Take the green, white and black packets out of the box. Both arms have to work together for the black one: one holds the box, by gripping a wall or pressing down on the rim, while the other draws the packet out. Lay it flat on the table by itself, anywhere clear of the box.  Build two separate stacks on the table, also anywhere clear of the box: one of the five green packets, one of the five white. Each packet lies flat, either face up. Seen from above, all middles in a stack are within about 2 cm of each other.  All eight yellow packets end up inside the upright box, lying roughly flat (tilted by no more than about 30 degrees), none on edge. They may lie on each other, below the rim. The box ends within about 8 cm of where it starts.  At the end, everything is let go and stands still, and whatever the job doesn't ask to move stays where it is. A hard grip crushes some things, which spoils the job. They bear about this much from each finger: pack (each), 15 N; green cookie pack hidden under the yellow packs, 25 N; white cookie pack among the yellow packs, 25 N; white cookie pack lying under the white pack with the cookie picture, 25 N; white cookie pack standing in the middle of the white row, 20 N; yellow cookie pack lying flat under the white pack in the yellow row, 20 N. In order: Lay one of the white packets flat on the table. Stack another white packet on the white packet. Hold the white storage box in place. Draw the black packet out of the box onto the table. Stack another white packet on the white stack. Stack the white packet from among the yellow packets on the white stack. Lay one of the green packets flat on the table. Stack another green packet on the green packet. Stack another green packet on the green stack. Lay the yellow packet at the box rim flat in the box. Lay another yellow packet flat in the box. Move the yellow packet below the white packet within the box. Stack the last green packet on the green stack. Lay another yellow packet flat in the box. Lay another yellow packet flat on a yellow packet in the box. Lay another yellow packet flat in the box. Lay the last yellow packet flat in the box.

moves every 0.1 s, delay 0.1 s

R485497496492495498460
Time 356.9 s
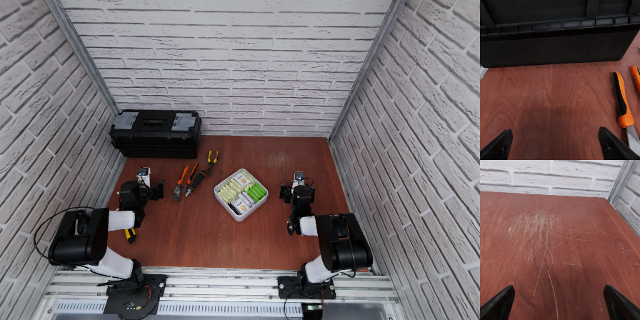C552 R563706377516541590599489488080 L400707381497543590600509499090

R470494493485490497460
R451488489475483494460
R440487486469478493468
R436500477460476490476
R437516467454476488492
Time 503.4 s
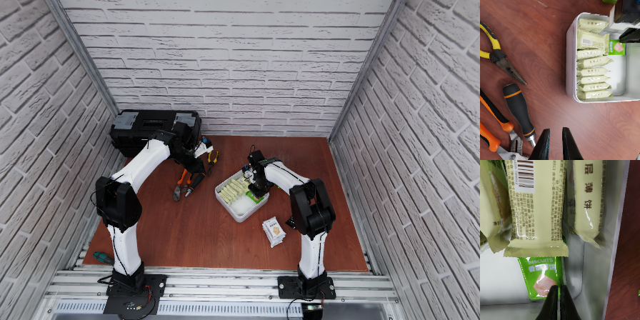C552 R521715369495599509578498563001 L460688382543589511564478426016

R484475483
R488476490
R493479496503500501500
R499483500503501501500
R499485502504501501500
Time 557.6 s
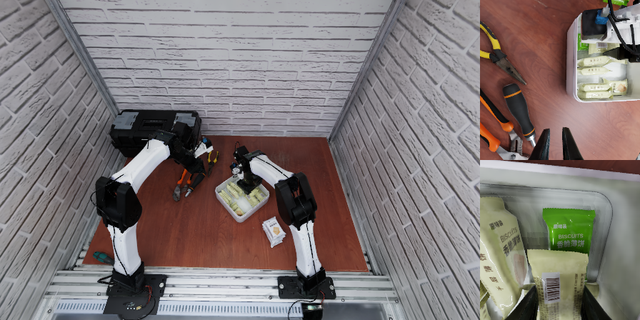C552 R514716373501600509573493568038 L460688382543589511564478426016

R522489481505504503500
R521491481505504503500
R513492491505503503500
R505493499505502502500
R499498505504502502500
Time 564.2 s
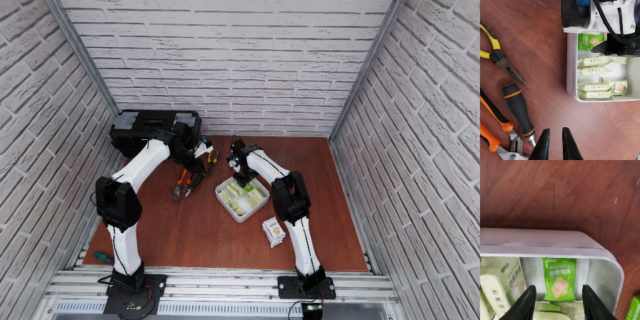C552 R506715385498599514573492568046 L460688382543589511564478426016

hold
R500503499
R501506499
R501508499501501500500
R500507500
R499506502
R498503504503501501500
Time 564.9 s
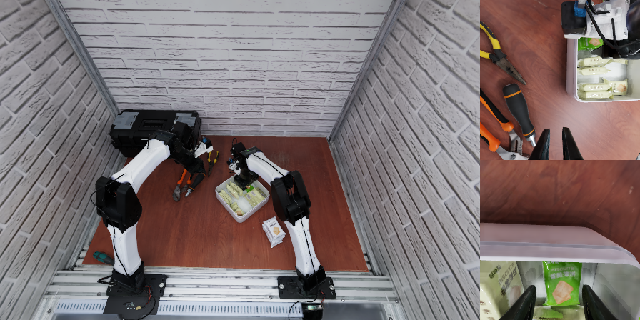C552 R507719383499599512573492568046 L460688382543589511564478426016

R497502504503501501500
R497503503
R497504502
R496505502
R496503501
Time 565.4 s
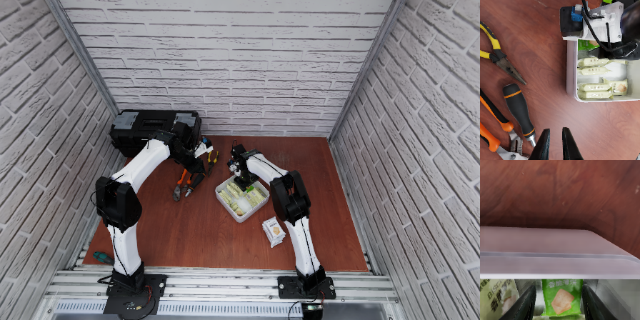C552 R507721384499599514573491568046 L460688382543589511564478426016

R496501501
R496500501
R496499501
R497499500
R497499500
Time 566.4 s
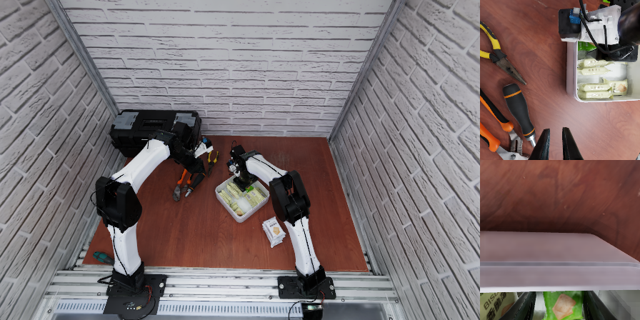C552 R506722384499599515574491567044 L460688382543589511564478426016

R500499501500500500495
R500499501500500500495
R500499501500500500495
R500499501500500500495
hold
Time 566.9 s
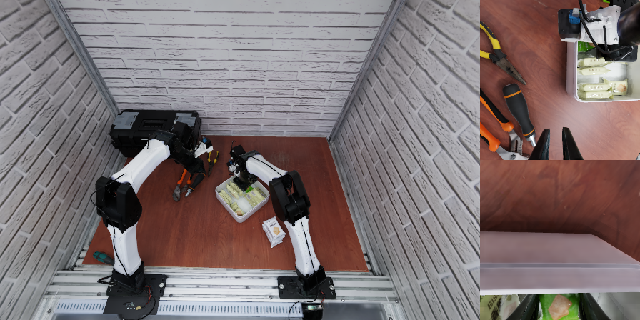C552 R506722384499599515574491567036 L460688382543589511564478426016

hold
hold
hold
R500488499
R500478499
R500454500
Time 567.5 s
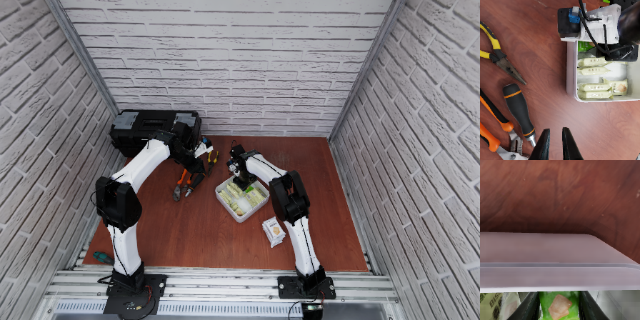C552 R506718385499599515574491567036 L460688382543589511564478426016

R501435498
R519432499499500501500
R539440497497501501500
R566465495493501500500
R583477499493501502500
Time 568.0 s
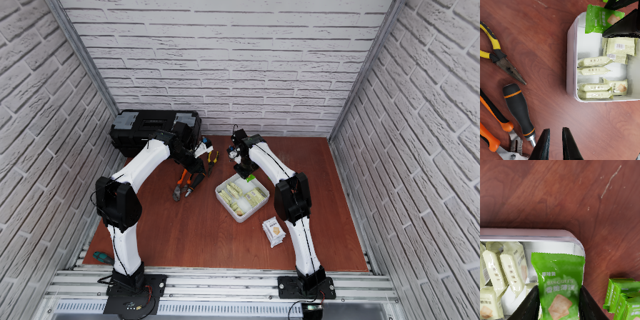C552 R512701388498599515575492565036 L460688382543589511564478426016

R586482503495499504500
R582486503497497505500
R560495501498495506500
R543503498498494506500
R519503496500493505500
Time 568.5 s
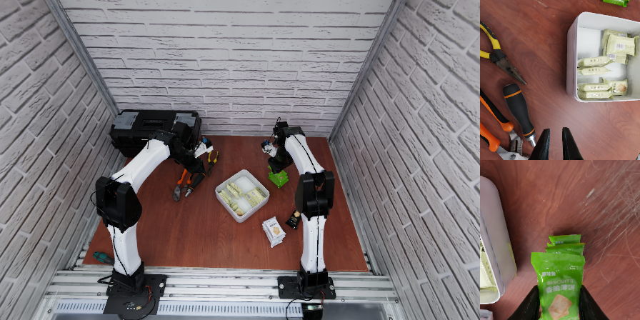C552 R547701392496600508580498560036 L460688382543589511564478426016

R502501497501493504500
R494501498503494504500
R494502499503496503500
R495505499503497503500
R495502500504497503500
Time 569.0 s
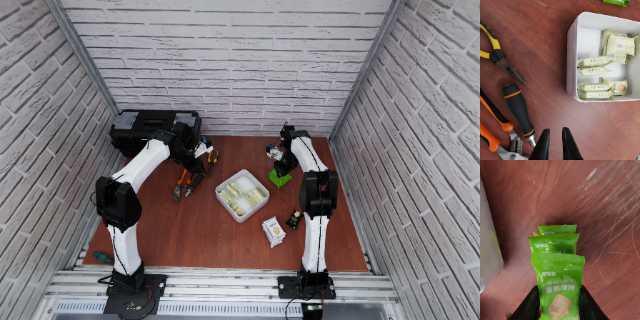C552 R549706390495600505578501563036 L460688382543589511564478426016

R495498501504497503500
R495494500504497503500
R495493500503498503500
R495493499503498503500
R495493499503498503500
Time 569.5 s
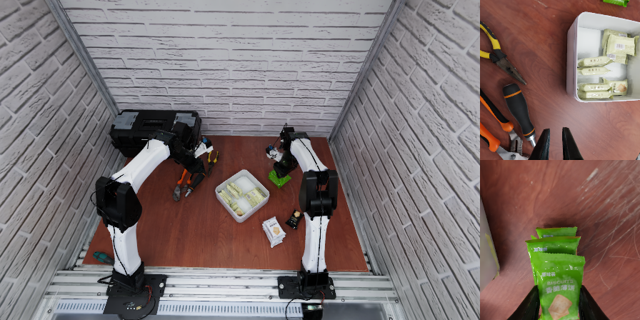C552 R549707391495600506577500563036 L460688382543589511564478426016

R495493498503498503500
R495493498502498503500
R496494499502498502500
R497495500
R499496500
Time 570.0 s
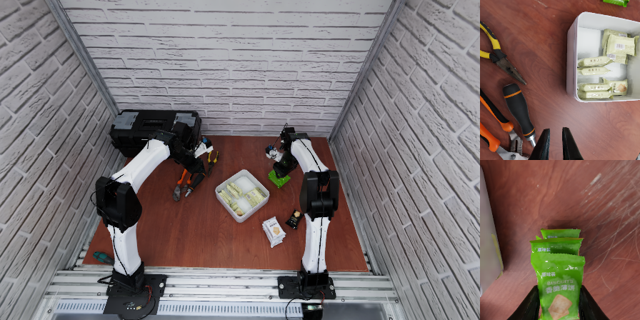C552 R547706390492599508576501565036 L460688382543589511564478426016

R500497500
hold
hold
hold
hold
R501493500500501500514
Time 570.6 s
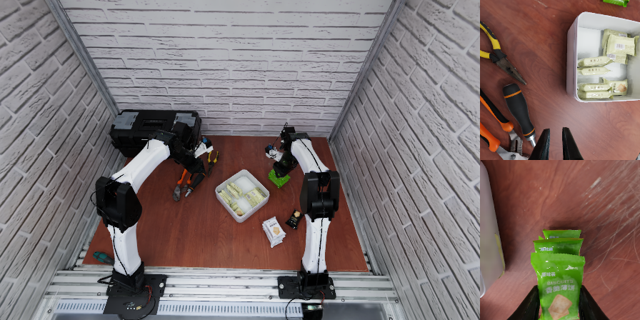C552 R547705390492599509576500565036 L460688382543589511564478426016

R501485500500501500514
R501474500500501500509
R501464500
R478472490
R456486479496501499500
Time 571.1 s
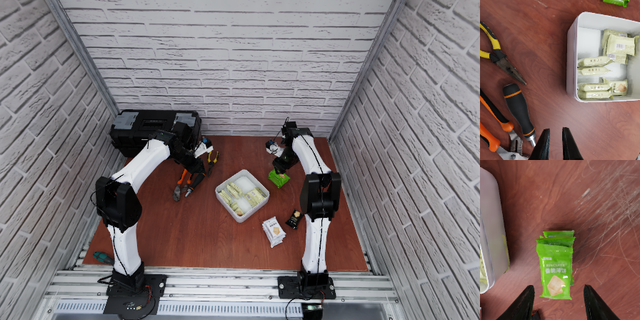C552 R546695393491599514576498565049 L460688382543589511564478426016

R433504468494502499500
R424514466495503499500
R426519468496506498500
R429518476500509498500
R434517482502510499500
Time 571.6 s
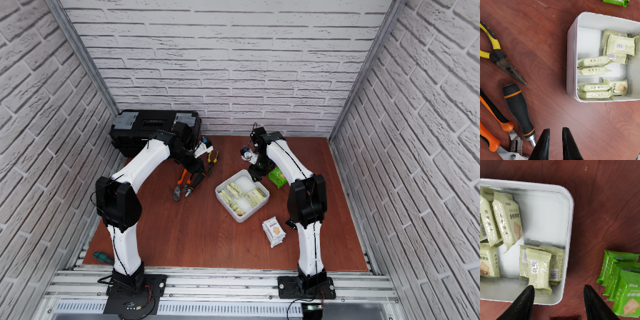C552 R514698379491599507572502570049 L460688382543589511564478426016

R438520484501510499500
R461529492500510498500
R482539501499509497500
R498536507499508497500
R506529509499507496500
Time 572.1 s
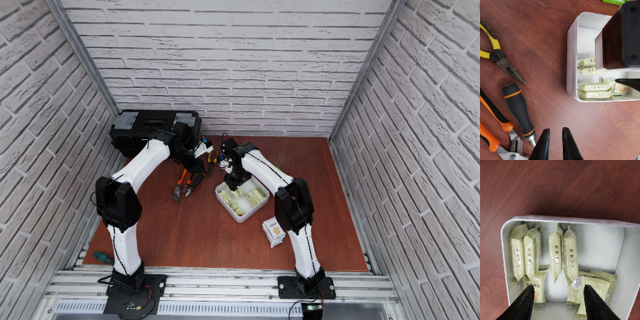C552 R495703372490599509574501567049 L460688382543589511564478426016

R505520510500506497500
R505516509500505497500
R505516507499504497500
R506516506498504496500
R506515504498503497500
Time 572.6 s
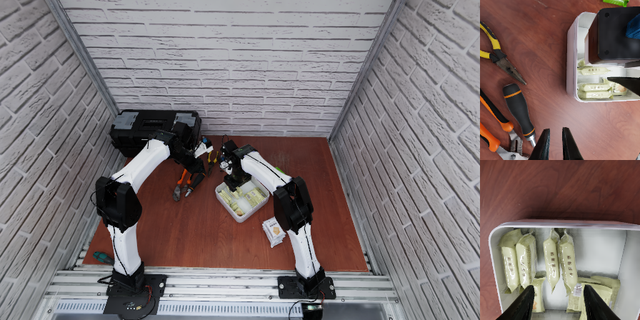C552 R496705373490599510576501565049 L460688382543589511564478426016

R504510503499502498500
R502502502
hold
hold
hold
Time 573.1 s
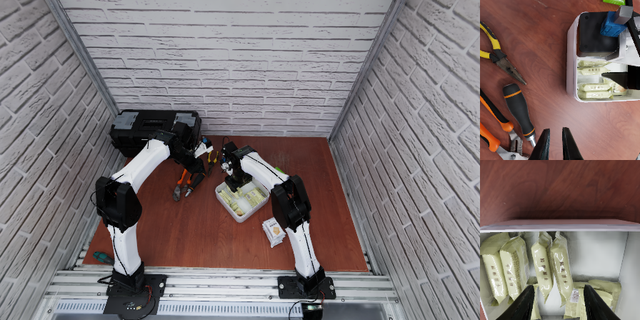C552 R497708374493599510577500564049 L460688382543589511564478426016

hold
hold
R501500502500500500460
R503501505500501500460
R502503505500501500475
R501504504
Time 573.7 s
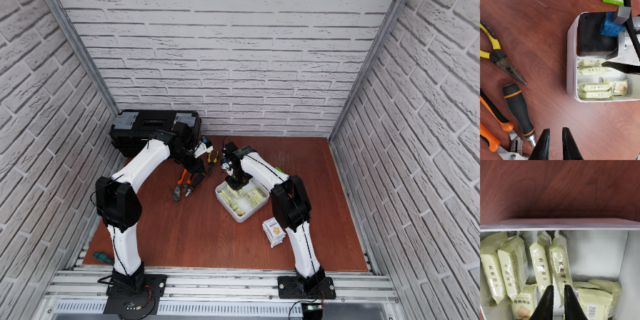C552 R498709374493599509578500563006 L460688382543589511564478426016

R500507502
R499510501
R499513501
R499513501
R499510502
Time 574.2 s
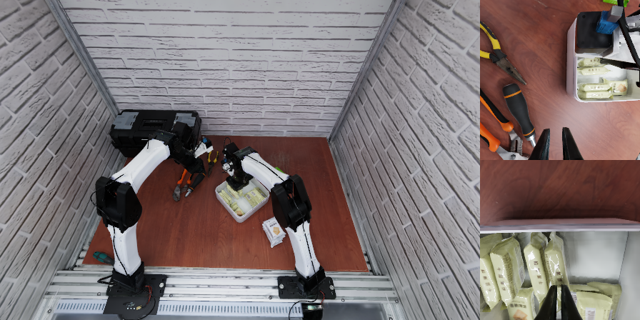C552 R498711375493599510578500563003 L460688382543589511564478426016

R499509501
R499507501
R500506500
R500506500
R500506499
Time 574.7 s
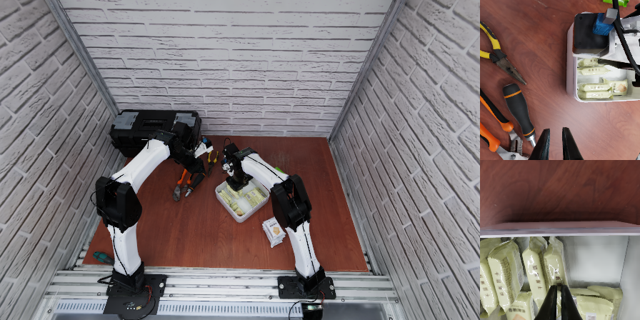C552 R497711375492599510578500563003 L460688382543589511564478426016

R500505499
R500503500
hold
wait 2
R507499506
R514498511
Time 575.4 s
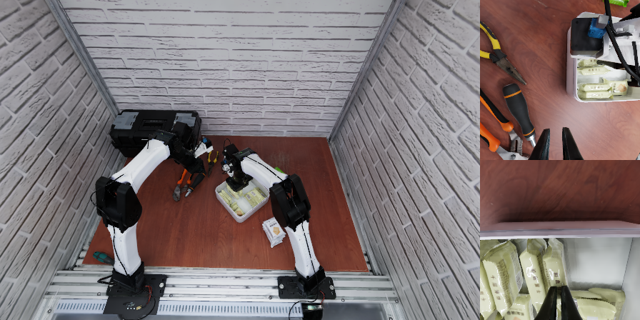C552 R498712375493599510578500563003 L460688382543589511564478426016

R520495516
R523493519
R516494512
R507493505499497500500
R500492499500496500500
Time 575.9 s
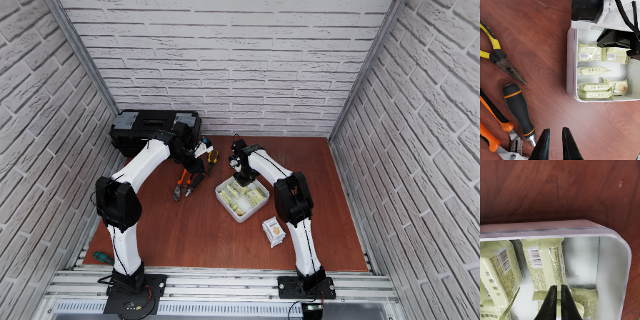C552 R506713382494599510580499560003 L460688382543589511564478426016

R497491499500496501500
R495489492500497501500
R493487484
R493487485
R494486487
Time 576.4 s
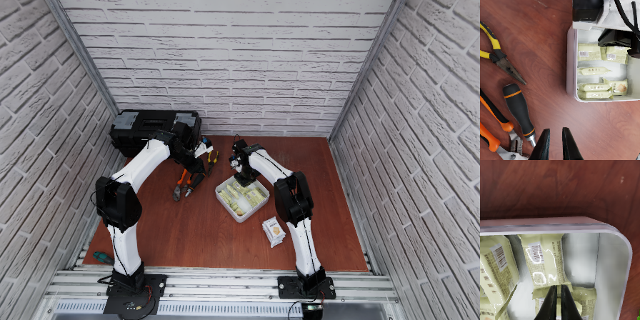C552 R506715379496600507578499562003 L460688382543589511564478426016

R494480495503499503500
R496479498503500503500
R496479498503500503500
R496479498503500503500
R496481498503500503500
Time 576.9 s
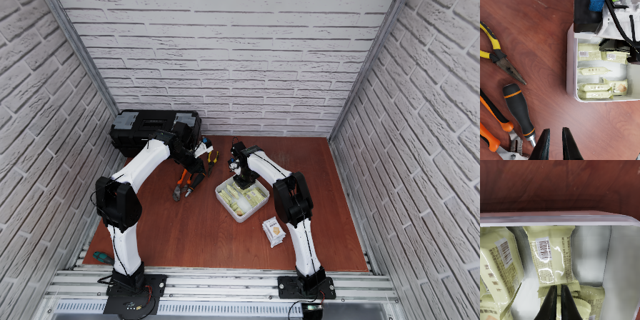C552 R505712378494599509578499562003 L460688382543589511564478426016

R497487497
R497496497
R499503497
R500506498
R501505499
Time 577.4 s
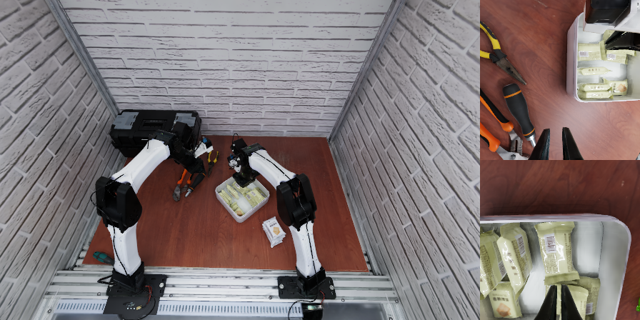C552 R504708378492599511578499562003 L460688382543589511564478426016

R501505499
R501505499
R500504500
R500503501
R500503501
R500503501
R500503501
R500503501
R500502501
R500502501
R500502501
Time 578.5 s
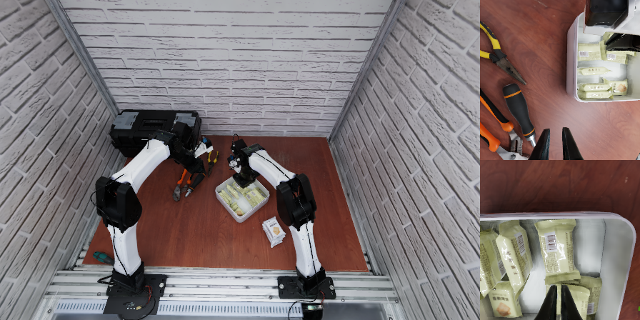C552 R505709377493599510578500562003 L460688382543589511564478426016

hold
hold
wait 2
R490500500495499507500
R480500498489499514500
R472500497484499519500
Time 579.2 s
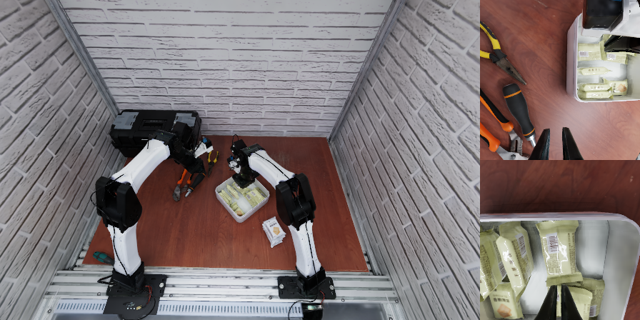C552 R502710378488599506578505563003 L460688382543589511564478426016

R470498493481499522500
R480497491485499517500
R489497490490499511500
R495500491494499506500
R498505494497499503500
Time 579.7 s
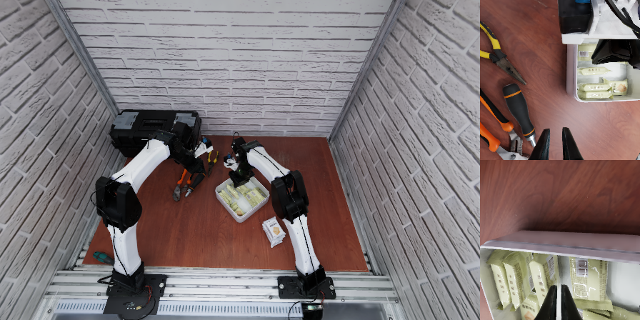C552 R495712377471595492575528560003 L460688382543589511564478426016

R500519495498499502500
R501531497
R500528499
R498519503
R497509505502499503500
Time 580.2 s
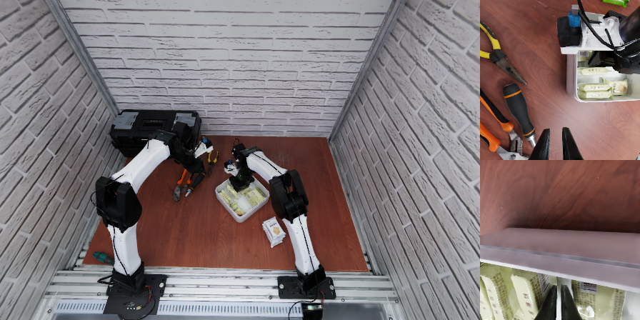C552 R495721375471595489575529559003 L460688382543589511564478426016

R498503504
R499501502
hold
R506501504502499498500
R512501508504499494500
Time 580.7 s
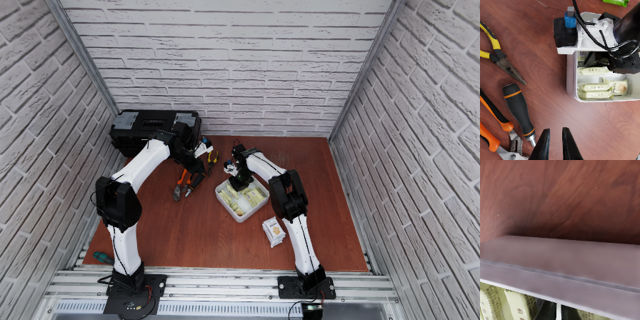C552 R494721376470595491575529560003 L460688382543589511564478426016

R518501512506499491500
R522501516508500489500
R523499518510500488500
R524498520511500488500
R518497516509499491500
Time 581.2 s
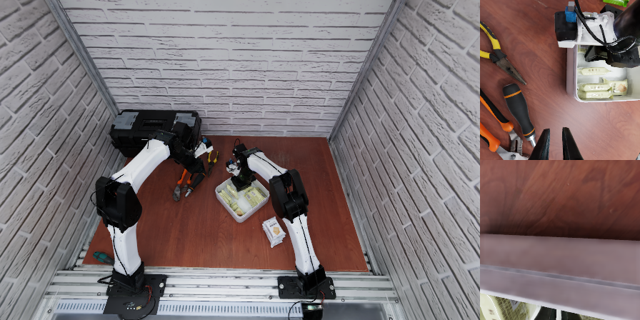C552 R499722379478598497577519561003 L460688382543589511564478426016

R514496513507499493500
R513496512506500494500
R512496511506500494500
R510484509509500490500
R509473508512500486500
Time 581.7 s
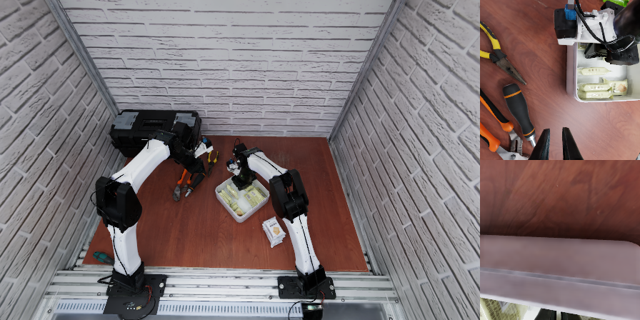C552 R501722381482598500577514563003 L460688382543589511564478426016

R506459505511500488500
R501445502508500493500
R483448482506501498500
R470458462504501500500
R465474450
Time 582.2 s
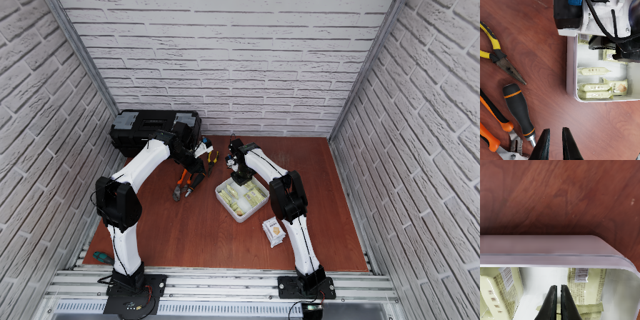C552 R500712381493599509577499564003 L460688382543589511564478426016

R464486450
R480491471500503500500
R493490488501505501500
R501486501503505502500
R502486502503504502500
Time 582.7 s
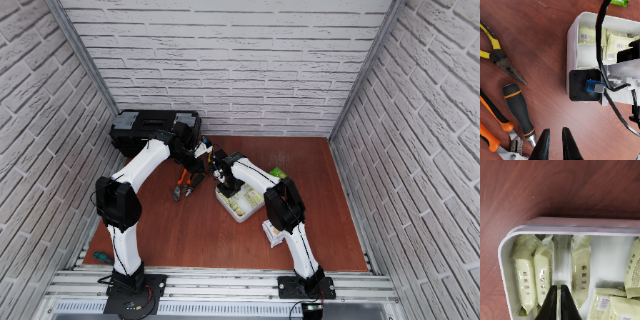C552 R490712367494600506575500566003 L460688382543589511564478426016

R501486501503503502500
R501486501503503502500
R500487501503502502500
R500490501
R500496500
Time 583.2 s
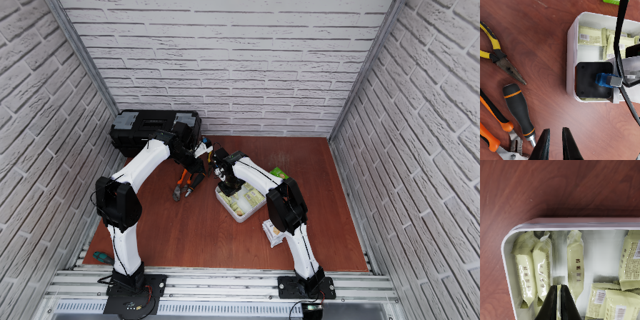C552 R490708368493599510577500564003 L460688382543589511564478426016

hold
R500503499
R500502500
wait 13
R498504504
R497507507
R497514507
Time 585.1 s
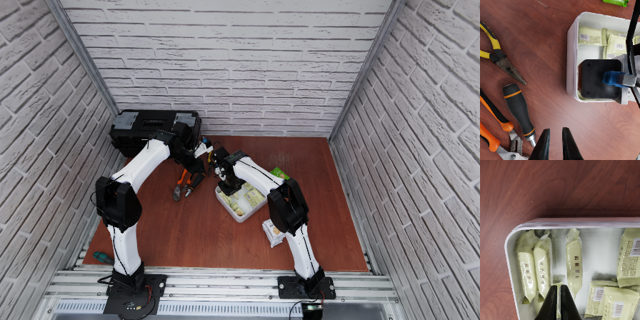C552 R490708368493599510577500563003 L460688382543589511564478426016

R498520505
R499519503
R500517500
R500515500
R501514499
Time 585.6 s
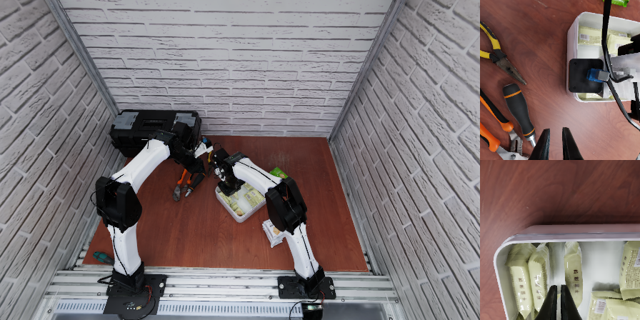C552 R489712370492599511578499563003 L460688382543589511564478426016

R506512503
R512511507
R517509511
R518509512
R517508511
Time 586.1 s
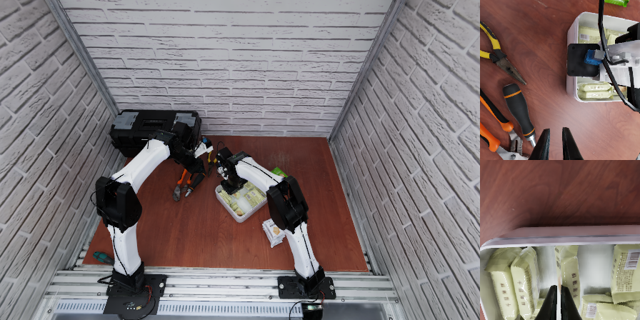C552 R494713374492599512579499562003 L460688382543589511564478426016

R515508510
R509505506
R503503502
R502490497
R504478494
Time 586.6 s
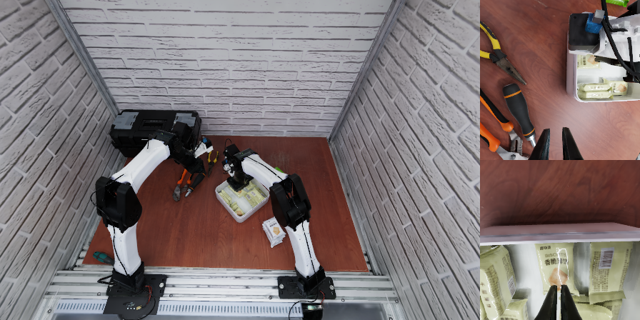C552 R499713376493599511578498562003 L460688382543589511564478426016

R504480493
R503483494
R502487495
R500487496
R499487498
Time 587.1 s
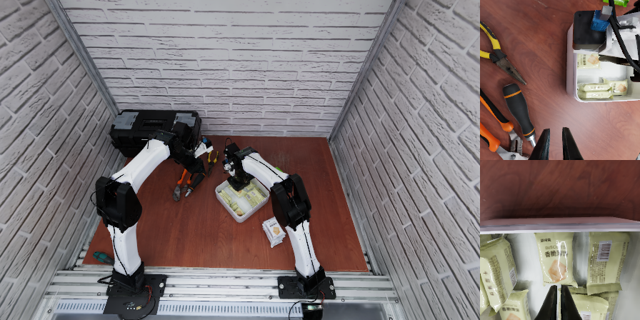C552 R500712375495599509578498563003 L460688382543589511564478426016

R499486498
R499487498
R499490499
R499495499
hold
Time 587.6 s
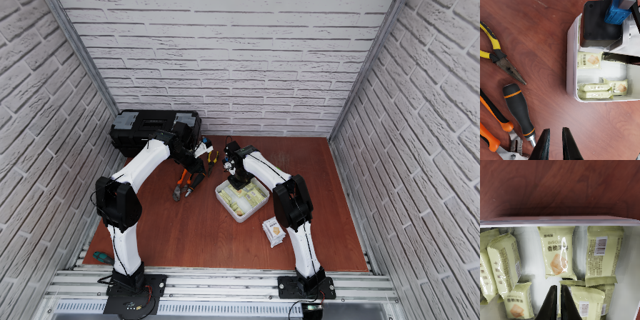C552 R499708375493599510577499563003 L460688382543589511564478426016

R500503499
R500503500
R500503500
R500503500
R500503500
R500503500
R500502500
R500502500
R500502500
R500502500
R500502500
R500502500
R500502500
R500502500
R500502500
R500502500499501500540
R500502500499501500540
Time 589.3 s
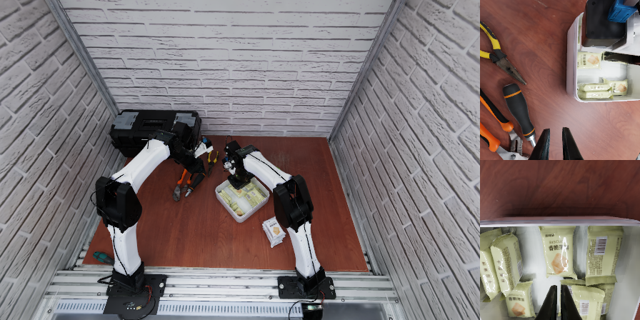C552 R499708375493599510577499563020 L460688382543589511564478426016

R500502500499501500535
R500502500499500499514
R500503500499500499508
R501502500
hold
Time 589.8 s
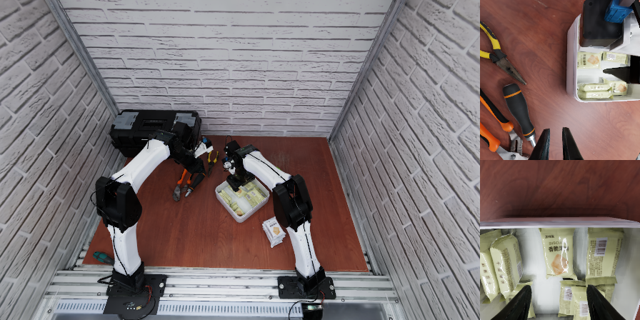C552 R499708375493599509577499563055 L460688382543589511564478426016

hold
R496510503500497500500
R492520507500494500500
R492531508501494500500
R493536507502495501500
R494530506502497502500
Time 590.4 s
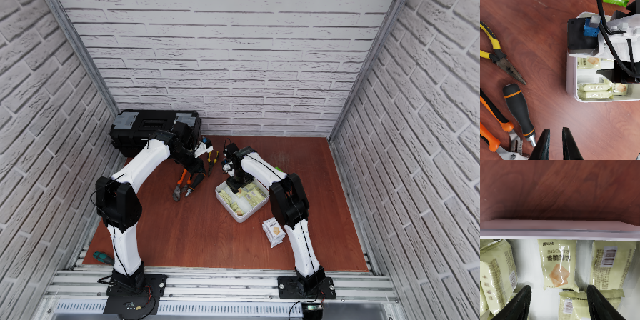C552 R499717376494600507575499566055 L460688382543589511564478426016

R494525506502498502500
R493515506502498502500
R495510504
R497506501
R498505500
